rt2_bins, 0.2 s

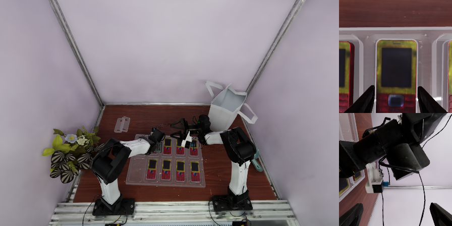R 347 -2 181, -7 100 -2, 2 2 100, 94. L 334 116 17, 46 -3 -89, -8 -100 -1, 60. Camera -127 56 903, 65 -5 -76, -4 -100 3

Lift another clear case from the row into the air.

0 128 128 128 128 128 128 1 132 125 162 120 112 128 93
